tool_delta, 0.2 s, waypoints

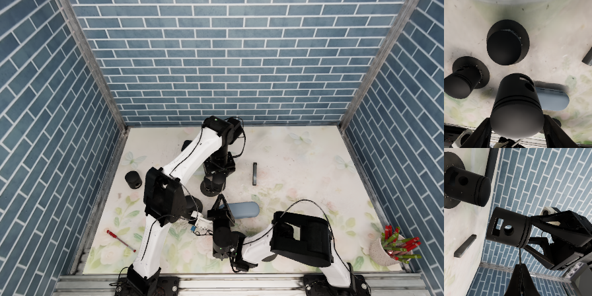R -6 747 388, -2 0 100, -33 -94 -1, 2. L -15 727 468, -2 100 -2, 96 3 27, 56. Camera 889, 0 77 64, 100 0 0

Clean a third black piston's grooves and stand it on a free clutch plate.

R503501499499502500498 L501502500499499444459
